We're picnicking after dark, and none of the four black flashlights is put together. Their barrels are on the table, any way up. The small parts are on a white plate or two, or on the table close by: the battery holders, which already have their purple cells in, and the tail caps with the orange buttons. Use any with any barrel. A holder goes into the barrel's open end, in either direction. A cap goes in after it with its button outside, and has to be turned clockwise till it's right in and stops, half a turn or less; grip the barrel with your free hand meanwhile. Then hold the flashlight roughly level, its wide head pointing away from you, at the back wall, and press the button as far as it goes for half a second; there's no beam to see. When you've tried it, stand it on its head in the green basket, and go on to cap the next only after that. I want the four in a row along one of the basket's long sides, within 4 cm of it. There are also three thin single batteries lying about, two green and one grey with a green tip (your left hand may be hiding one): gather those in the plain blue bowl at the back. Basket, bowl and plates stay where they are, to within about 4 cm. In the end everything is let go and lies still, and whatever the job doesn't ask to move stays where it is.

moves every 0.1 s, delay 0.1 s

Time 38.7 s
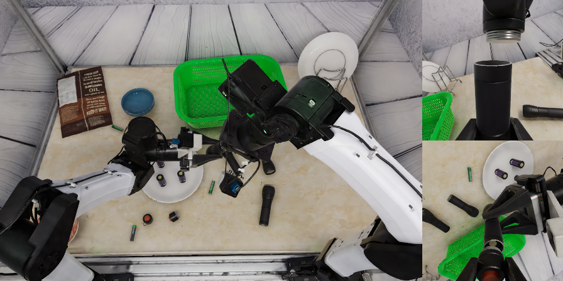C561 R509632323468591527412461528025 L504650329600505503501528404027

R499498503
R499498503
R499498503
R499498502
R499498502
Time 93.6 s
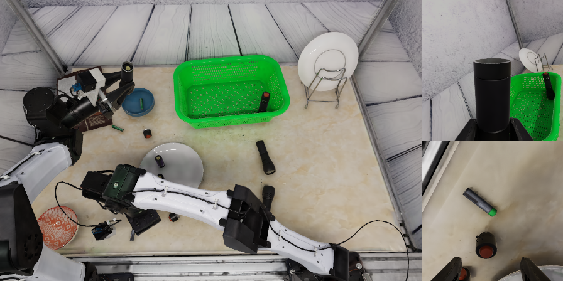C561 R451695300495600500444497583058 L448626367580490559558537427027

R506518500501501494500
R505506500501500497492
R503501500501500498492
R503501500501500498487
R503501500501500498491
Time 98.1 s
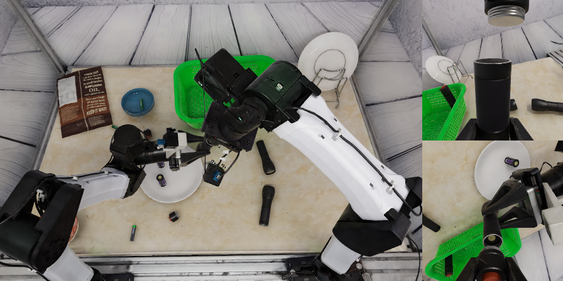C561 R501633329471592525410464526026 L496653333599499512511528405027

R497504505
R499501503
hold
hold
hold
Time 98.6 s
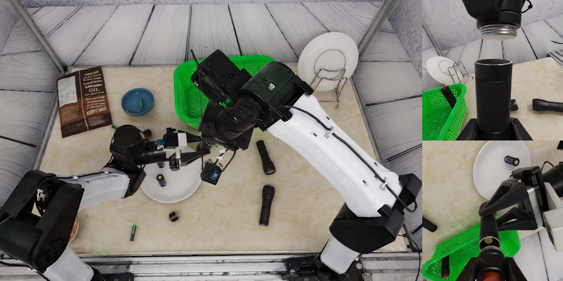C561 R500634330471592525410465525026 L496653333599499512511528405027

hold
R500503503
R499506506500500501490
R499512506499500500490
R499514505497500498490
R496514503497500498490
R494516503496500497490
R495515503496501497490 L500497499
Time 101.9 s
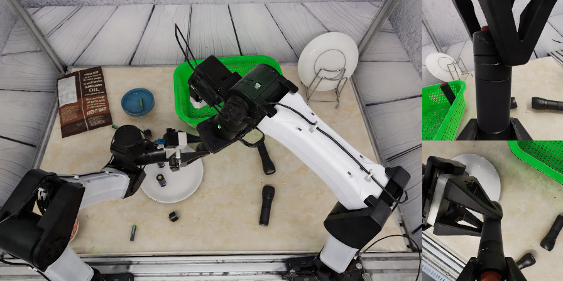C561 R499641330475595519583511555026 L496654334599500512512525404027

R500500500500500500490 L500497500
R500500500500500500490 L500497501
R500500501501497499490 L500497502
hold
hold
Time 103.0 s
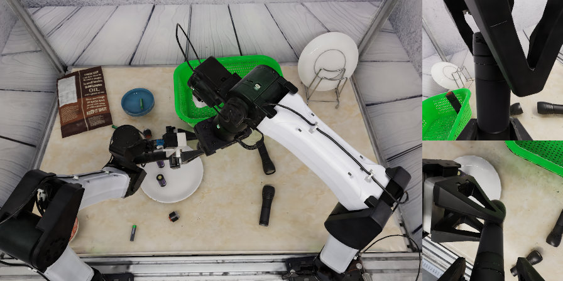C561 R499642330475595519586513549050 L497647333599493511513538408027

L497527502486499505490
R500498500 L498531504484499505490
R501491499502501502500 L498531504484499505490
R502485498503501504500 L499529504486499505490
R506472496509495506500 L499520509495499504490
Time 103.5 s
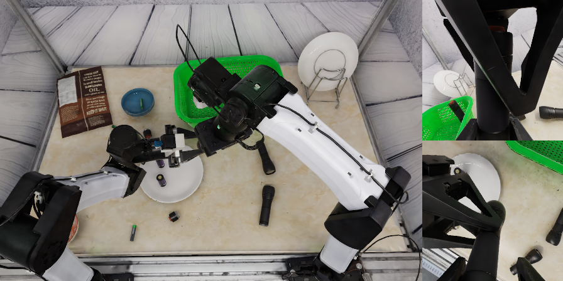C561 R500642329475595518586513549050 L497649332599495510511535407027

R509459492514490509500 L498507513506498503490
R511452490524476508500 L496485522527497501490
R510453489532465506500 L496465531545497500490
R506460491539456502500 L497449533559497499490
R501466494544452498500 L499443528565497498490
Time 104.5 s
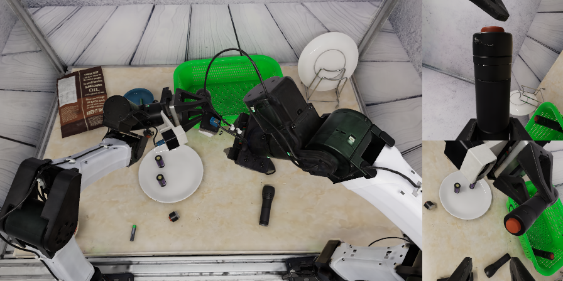C561 R508624321447571547518456588037 L498626346598483505518597482027

R494473493559459489500 L513490494516501499490
R493480492560461487500 L509496497508501499490
R492483492562463486500 L505497501504500499490
R489487495559467487500 L503497503
R486488498556470488500 L502496503
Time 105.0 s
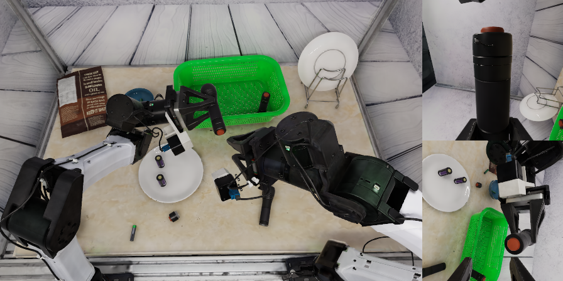C561 R509625317434551555469415542037 L501625344598482501518598494027

R485486504543478492500 L502495503
R487485508532485496500 L502495503
R490481506521491500500 L502495503
R492483503514494503500 L502497502
R494486501509496503500 L501498502
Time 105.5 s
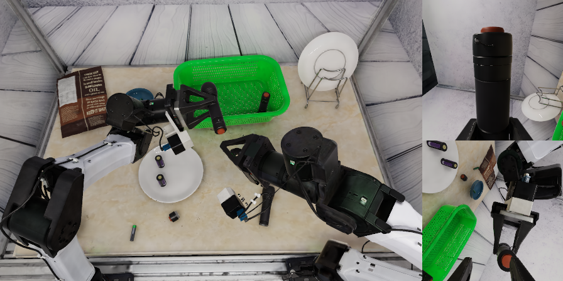C561 R506625319429540558455411506037 L501624344598482500518598496027

R495489500506497504500 L501500502
R496491500505498503500 L500500502
R497491500504498504500 L500500502
R498493500503498503500 L500500502
R499494499502499503500
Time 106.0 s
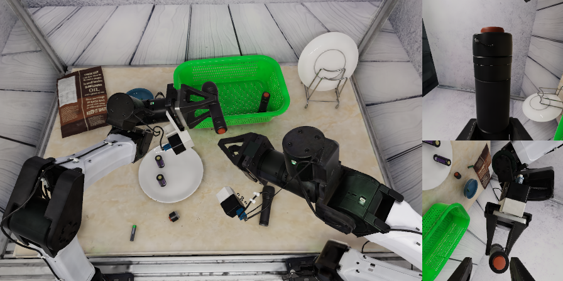C561 R505624319427536558456410501037 L501623344598481500519598496027

R500495499
R500496499
R501498499
hold
hold
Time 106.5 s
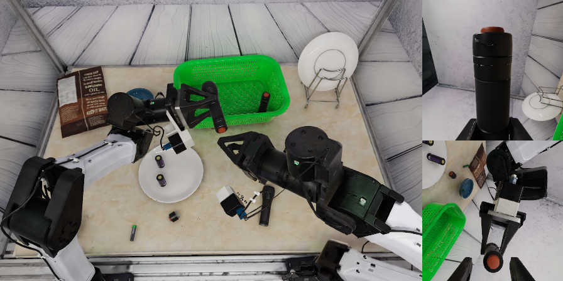C561 R505622319426534558458409499037 L501623345598481501519598495027

hold
hold
hold
R498500504499499500464
R496499508499498500464
R497499514499499500486
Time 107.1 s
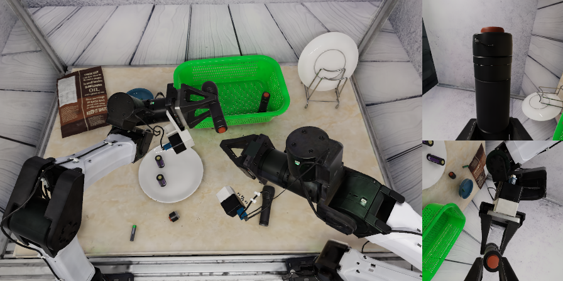C561 R505623320426534557458409500000 L501623345598481501519598495027

R498498517500501499500
R499494512
R499489506
R498487503503499502500
R498487503503499502500
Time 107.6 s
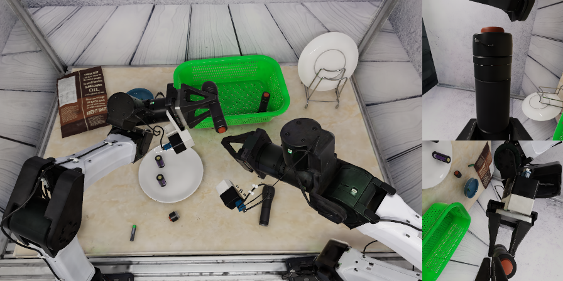C561 R505625323427537557456410502000 L501623345598481501519598495027

R499488503503500502500
R499488503
R499490503 L502500498
R499494502 L504500496500501500490
R500499502 L508500492501503500490
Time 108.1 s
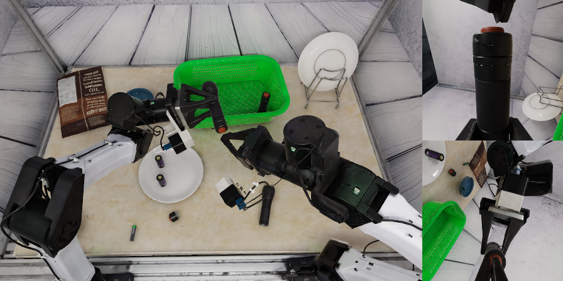C561 R505622324426534558458409500000 L501623344598481501519598495027

R501501502 L511500489501504500490
R504500508501504499500 L512499481503508501490
R506499514502507499500 L513499472506512502490
R507500516502509499500 L515498463508515503490
R507502519502510498500 L516497456510518503490
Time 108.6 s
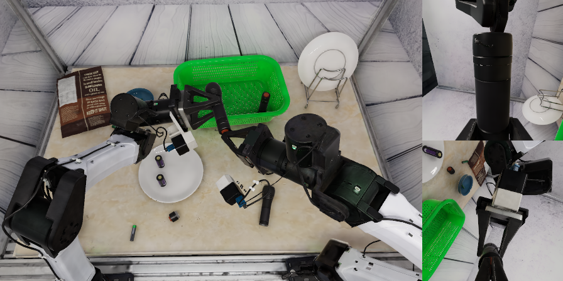C561 R505622324426534559458409499000 L503623343598481500519598495027

R507503518502510498500 L516497455510518503490
R507503518502509498500 L517497455510518503490
R507502517502509499500 L516497455510518503490
R507502517502509499500 L516497455510518503490
R507502518502509499500 L516497455510518503490
R507502518502509499500 L516497455510518503490
R507502517502509499500 L516497455510518503490
R507502517502509499500 L516497455510518503490
R507502517502509499500 L516497455510518503490
R507502518502509499500 L516497455510518503490
R507502518502509499500 L516497455510518503490
R507502517502509499500 L516497455510518503490
R507502517502509499500 L516497455510518503490
R507502517502509499500 L516497455510518503490
R507502518502509499500 L516497455510518503490
R505503514501507499500 L515496461509515503490
R503504510500505499500 L513496467508513502490
R501503503499502499540 L507497480505508502490
R498503498499499500540 L501498492502502501490
R498503498499499500537 L496499499502500501490
R499504498499499499513 L490499508500497500490
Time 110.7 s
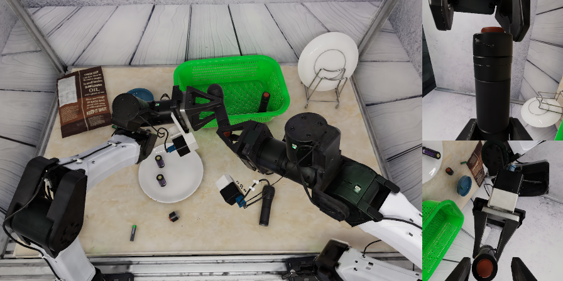C561 R505621324426534558458409499045 L504624342598482498518598495027

R495502505500499500507 L489499508500497500490
R491500512500498502500 L490499507
R487501524 L493499504
R486501532501499501500 L495499502
R488502529501499500500 L496499502
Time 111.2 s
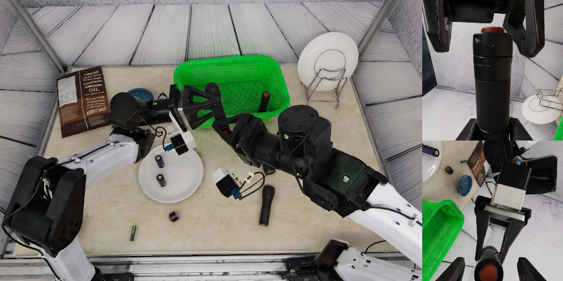C561 R502623331426535558458409500052 L503624344598482499518598495027

R491503523500500499500 L496499502
R495501511500499500495 L496499501
R497498504501499501495 L498499500
R499498499501499501491
R499499499500499500493
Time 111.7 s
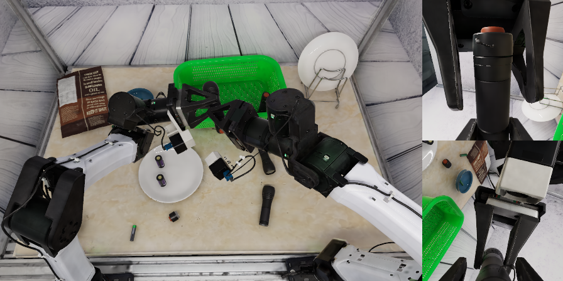C561 R500624338426535558457410500045 L502624345598482500518598495027

hold
hold
hold
hold
R501501499499500500494
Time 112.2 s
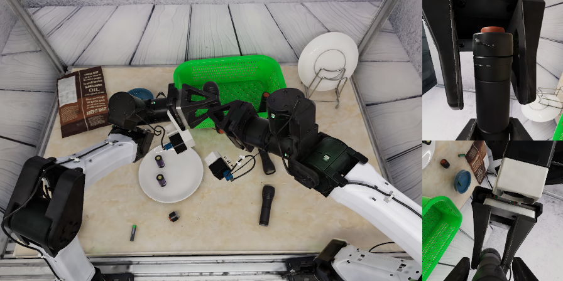C561 R500624338426534558458409500041 L502624345598482500518598495027

R501502499499500500494
hold
hold
hold
R500502499
R501502499500500500465
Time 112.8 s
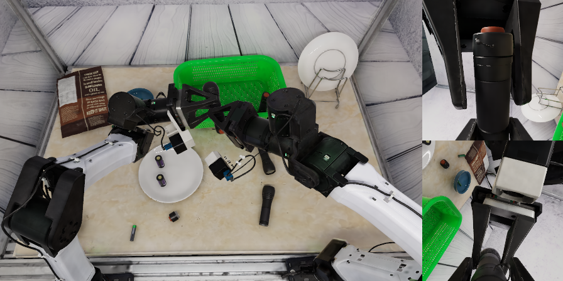C561 R500624338426534558458409499036 L502624344598482500518598495027

R501501499500501500465
R500501499500500500475
R500501499500500500475
R500501499500500500475
L500500500500499500522
L500500500500499500522
L499500500500499500519
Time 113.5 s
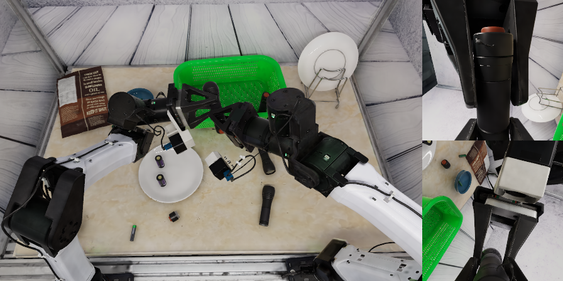C561 R500625337426536557456410501027 L502623344598481500519598495047

R500496501
R499493501
R499493501
R499493501 L493500496503501500500
R500493502 L485499492506502499500
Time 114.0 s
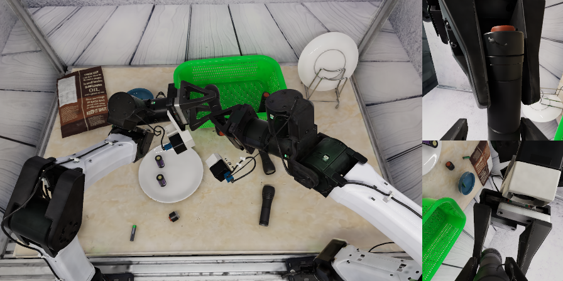C561 R500626337427537557456410501027 L502623344598481500519598496047

R500494502 L474503493504501500500
R500494502500501502490 L466507496500501501500
R499492510493506506490 L470506495487498502500
R499489518485512511490 L478506492475497503500
R499485534474521518490 L483512480459494504500
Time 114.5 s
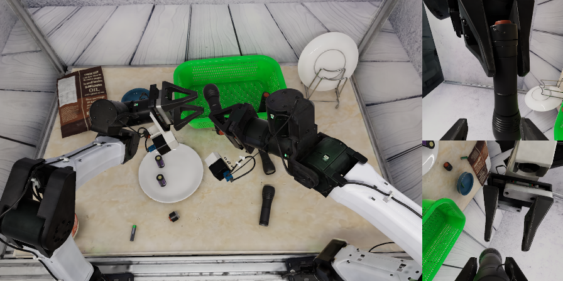C561 R499624338426535558461408507027 L490623343598481505519598494047

R501487546464528523490 L484519476447490504500
R506495554458535526490 L480541473438485506511
R510502555455538528490 L478561473433483507511
R515511553455541528490 L476582471432481509506
R518517553455543528490 L475595468432481510500
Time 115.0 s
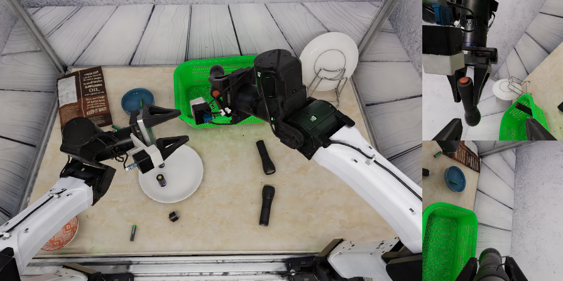C561 R500618358439541568503416554027 L482629327596496529520580444057

R523524551457546528490 L473599464437482511500
R527529550458548527490 L473599459441482511500
R532537546460551526490 L473598454446483511500
R535542543461553525490 L473596450450484511500
R539549537463555524490 L473590449455485511500
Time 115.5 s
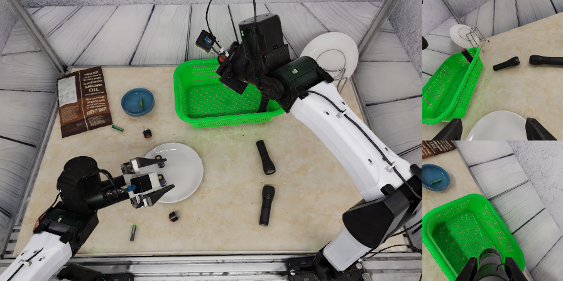C561 R507623377461555573558453567027 L472656313586528543529541414057

R541554532465556523490 L474586449459486511500
R539557525469553521490 L482572463468489509500
R536557521474550519490 L489561476475491507500
R529552509479538512490 L497547484479495505500
R522544501484527506490 L501537485481498503500
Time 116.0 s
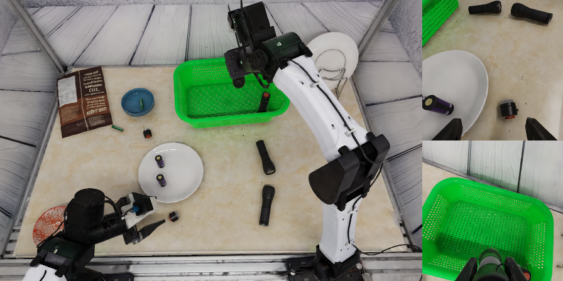C561 R518639391486573567596494526027 L463682299574553541541513410057

R515530495489516502490 L503523489487500501500
R510518495493509500490 L503513492491500500500
R509516497495505498490 L503507495495501499500
R508516497495503497490 L503505495496501498500
R508516497495502496490 L503505495496502498500
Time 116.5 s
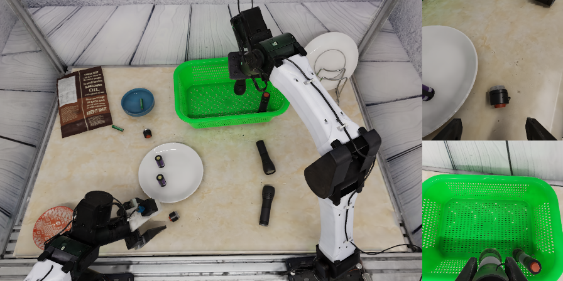C561 R521644391492577563599502510027 L463688297571560537543505410057

R508514497495502496490 L503505495496502498500
R508513497495502496490 L503504496496502498500
R506512498496501496490 L503501496498502498500
R503510499497501497490 L503499498
R501506500 L502498499
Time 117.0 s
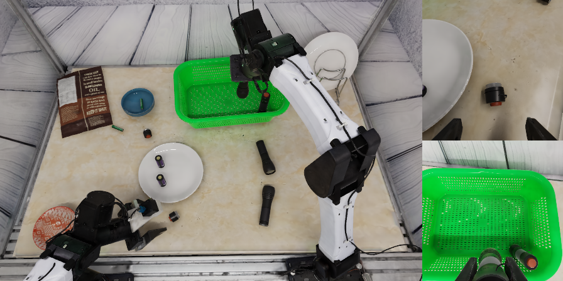C561 R523647391495580560600500508027 L464690296571561534542501409057

R500502500 L501498500
hold
R499497500
R499497501
R498497501
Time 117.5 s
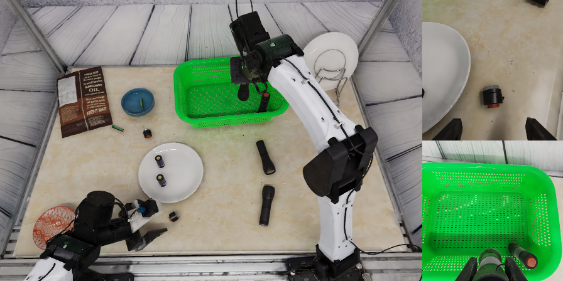C561 R523648390496581559600499508027 L464689296572560533541501409057

R499497501
R499497501
R499497500
R499497501
R499497501
R499497501
R499498500
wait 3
R497502507506500502490 L507500513505499499500
R494504514512501503490 L515500526511499498500
R493515511513500504490 L522507528511499497500
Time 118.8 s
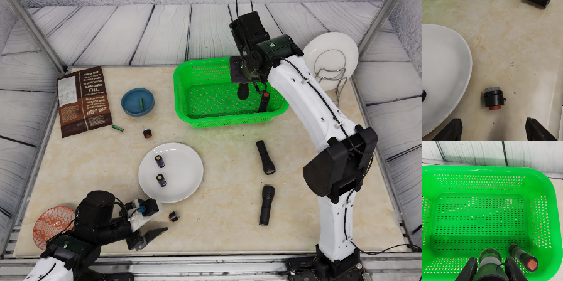C561 R523650391496580560600499508027 L465689297573559534541502409057

R494514507515500505490 L525511525510499496500
R494509502518500507490 L519512515505498497500
R493506500520499508490 L513513508501498498500
R494511495515499506490 L507507505500497498500
R496518492509499504490 L503509502498498500500
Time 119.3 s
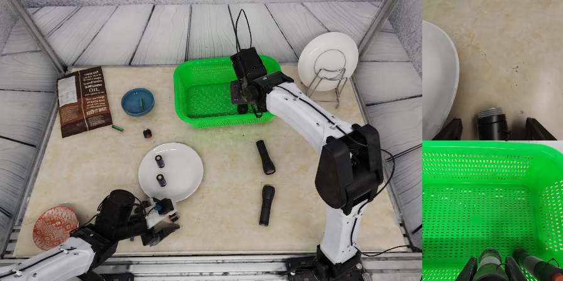C561 R525671389497576565600499507027 L472699299573561531538501408057

R495517496504499502490 L500506501499498500492
R495515498502499501490 L500504501499498500492
R494509501501499500490 L500502501500498500487
R495513500 L499502501500498501491
R496516498 L499503500499499501487
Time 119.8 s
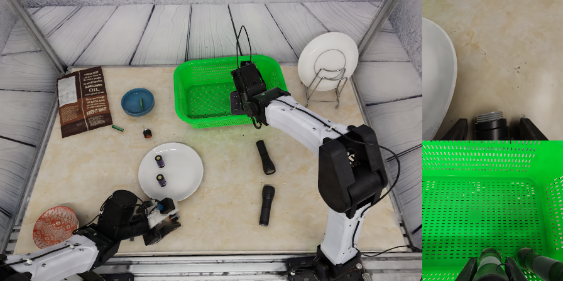C561 R525676388496575566600499507027 L472700300573560531539500408042

R496515497498499499490 L499503500499499501491
R497513496498499499519 L499503499499499501462
R497510497499499499519 L499502499500499501466
R496508497499499499516 L499502499500499500474
R497510495 L499502499500500500474
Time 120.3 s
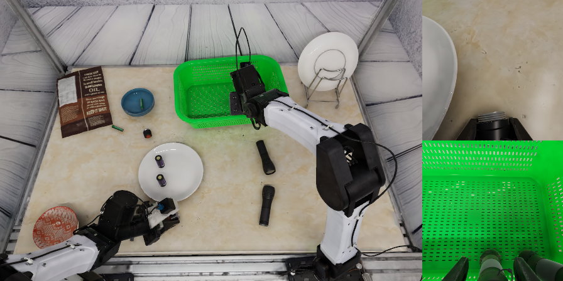C561 R524677389496574567600499506044 L472700300573561532540500408027

R497511494497499499500 L499502499499500500474
R497511494497499499500
R502506487495499497500 L501492503503500499490
R506501480492500496500 L503482506507500497490
R509480471492500495500 L507466513507497493490
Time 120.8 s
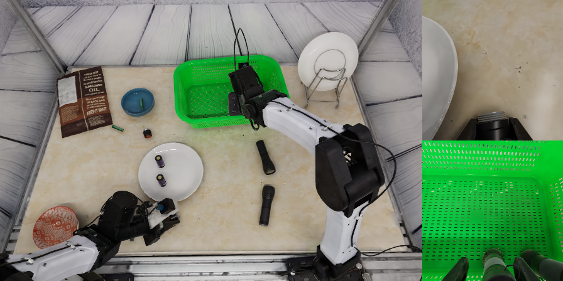C561 R523679387497576565600498508044 L472699300573560533540502409027

R510457465493500496500 L512452518506495489490
R501441459497501502500 L517459522488489489490
R492431457500502507500 L522468524471484489490
R489456440496504510500 L524483522455478492490
R489485425489506510500 L522494516446474494490
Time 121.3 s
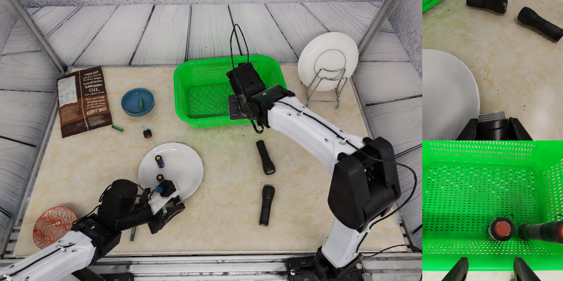C561 R521664373494578562600500509044 L479686309575556535552483416027

R497511412482508508500 L521500511442470497490
R503524406478509506500 L519502508441467500490
R511525406478511505514 L518502505441465503490
R517522406479512505514 L516503503442463505490
R524521408480514503508 L515503499443460508490
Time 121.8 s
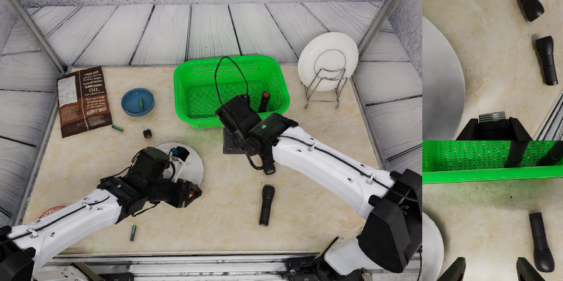C561 R518670343493588547600507503054 L489685315567572518572443462027

R529521410480515502500 L513504496444458511490
R537523412480516499500 L512503492446457515490
R543525413480516497500 L511503490447456518490
R542527426483516496500 L508503487450455522490
R538529438486515497500 L506503484452454525490
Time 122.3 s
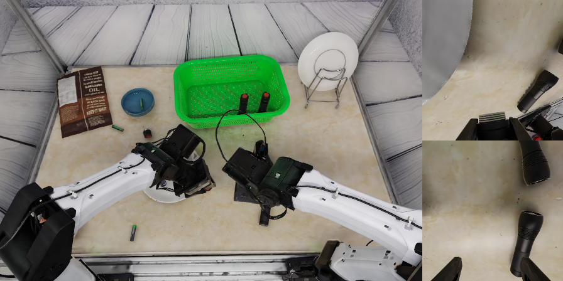C561 R528681307497596527599506487058 L499685318551586495579456543027

R531526459489513496500 L500503482459459524490
R526522472491510495500 L496503481466465523490
R517511484494507496500 L491502483476476517490
R511504489495504497500 L491501487485485512490
R508500492496502498500 L491500490491492508490
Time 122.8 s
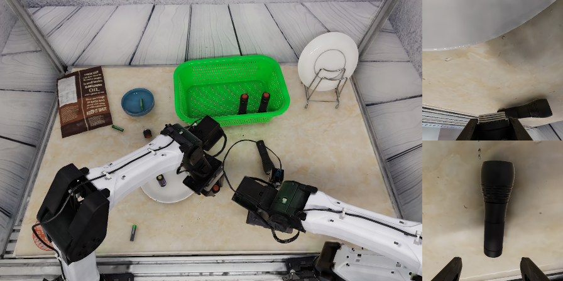C561 R535689297503598519597501476058 L501687315537591480561492579027

R507500492497501498500 L494499493494496505490
R508500493497501498500 L495498494496498504490
R508500493497501498500 L496498495497499503490
R507500494497501498500 L497498496497499503490
R506500495 L498499497
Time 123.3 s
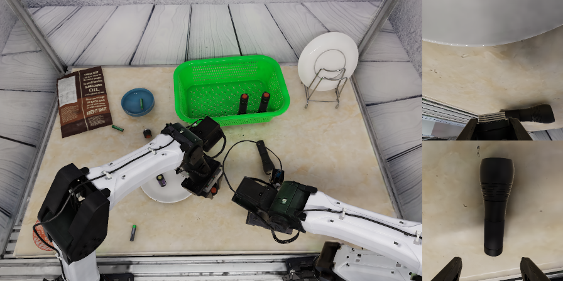C561 R535689297503598518597501475058 L500686314534591478558498582027

R505499496 L499500498
R504499498
R502499499
hold
hold
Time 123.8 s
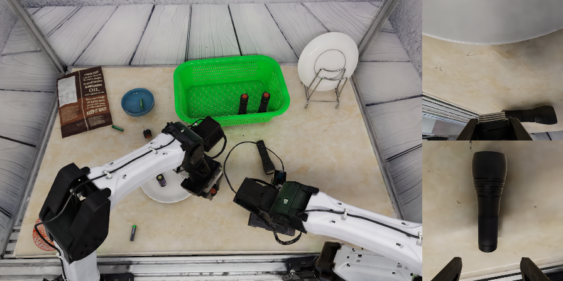C561 R537689296505599517597500475058 L499686313533591477558500582027

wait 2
R490510508502500504500 L504511506504501499490
R481520515504501507500 L508521512507500499490
R486529513503501504500 L506530508505500500490
R492532511501501502500 L502535502502500502490
R497525507501500501500 L499529499
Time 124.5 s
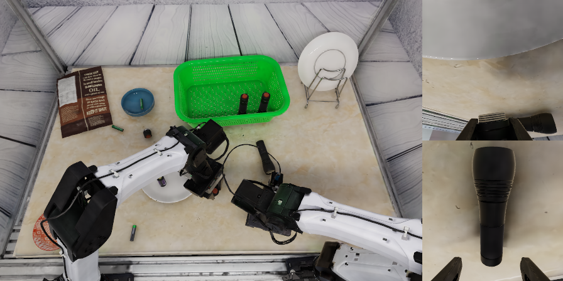C561 R535696297504599517597500474058 L501693315532592479558498581027

R499518505501500501500 L499521499500500501490
R497511504 L499512500
R498507504501499501500 L499508500
R498504504500498500492 L498506499
R498503504500498500492 L498505498
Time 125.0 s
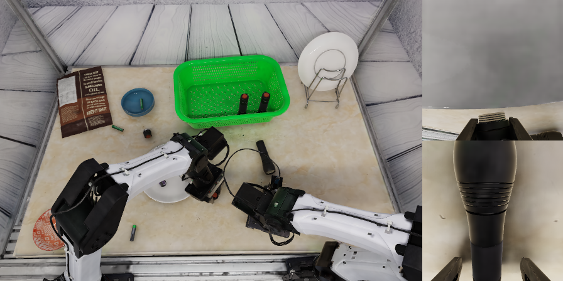C561 R537701297505599516596499473055 L500698314531593479558499581027

R498503503500498500495 L498504499
R497502503 L498503499
R497502503 L498503499
R497502503 L498503499
R498502503500499500492 L499502499499500500518
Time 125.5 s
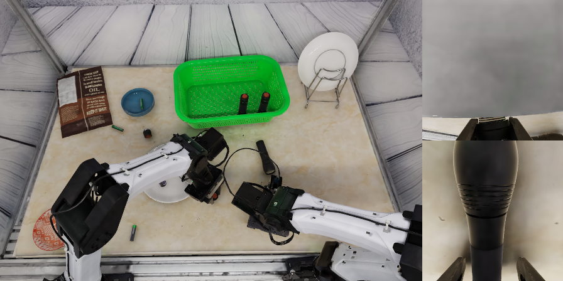C561 R537701297505599516597499474050 L500699314531593479558499581027

R498501502501499500492 L499501500500500500518
R498500501501500500495 L500500501500500500516
hold
hold
hold
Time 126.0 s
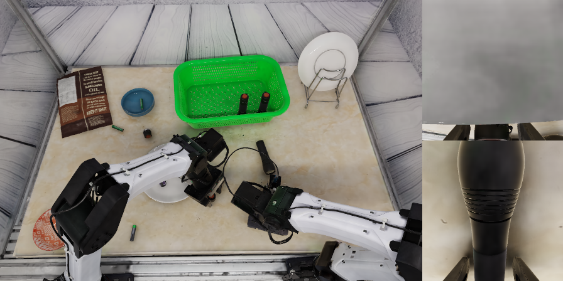C561 R536702298505599516597499474042 L500699314531593479558499581043

R500499501500500500491
R500499501500501500491
hold
hold
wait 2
R499499501501500501467 L498498498499500501500
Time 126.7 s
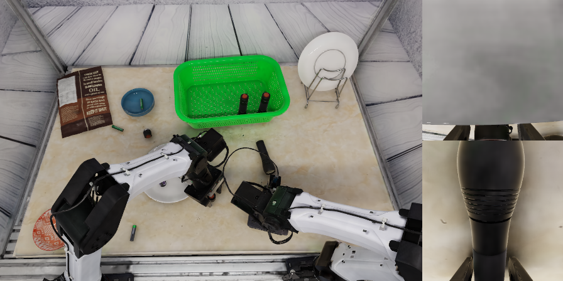C561 R536702298505599516597499474034 L500699314531593479558499581043

R499499501501500501467 L496496496498500502500
R499499501500500501475 L492483493496500503500
R500499500500500500475 L488470492495500504500
R506489496498500497475 L496455503502503496500
R512480492497500495490 L503446514509507487500
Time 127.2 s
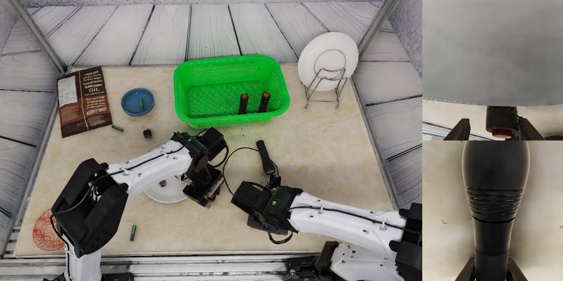C561 R536701298505599516597499474027 L498696313527593475559504581043

R506462496499494497490 L509443525521515474500
R500448499501489500490 L516442531529522463500
R491452504503473499490 L516450530537529459500
R486464506505459497490 L516458527541533458500
R487479504505446490490 L514464523547535460525
